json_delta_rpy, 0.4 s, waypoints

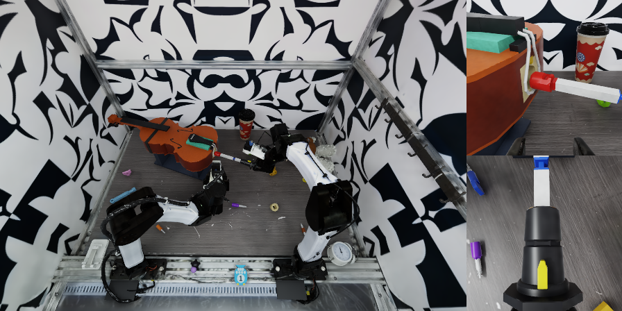R 367 -148 173, 19 49 -85, 93 -36 0, 24. L 352 17 167, 99 0 -11, 0 -100 -1, 33. Camera -137 -39 897, 61 -1 -79, 0 -100 1

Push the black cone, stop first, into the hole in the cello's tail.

{"right": {"position": {"x": 5.0, "y": 9.1, "z": 0.7}, "rotation": {"roll": -0.1, "pitch": -0.2, "yaw": -0.1}, "grip": 0.00}, "left": {"position": {"x": -0.1, "y": 0.1, "z": -0.7}, "rotation": {"roll": 0.2, "pitch": 0.1, "yaw": 0.0}}}
